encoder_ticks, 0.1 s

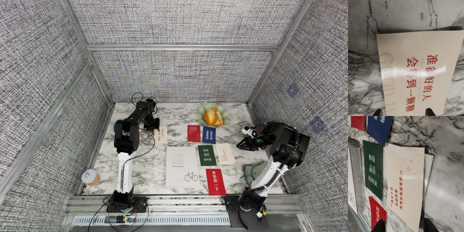R joints -31 117 78 -77 -43 -45, 297 -350 70, 7 75 -66, 9 -66 -74, 38. L joints -10 133 111 -68 13 -13, 436 186 51, -3 -22 -98, 5 -97 22, 40. Camera -128 68 889, 64 -1 -77, -1 -100 0
1694,3382,2933,1168,1562,1534,38,1934,3556,3314,1271,2193,1895,40

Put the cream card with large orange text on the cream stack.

1756,3320,2928,1163,1551,1653,40,1936,3548,3296,1288,2193,1897,40
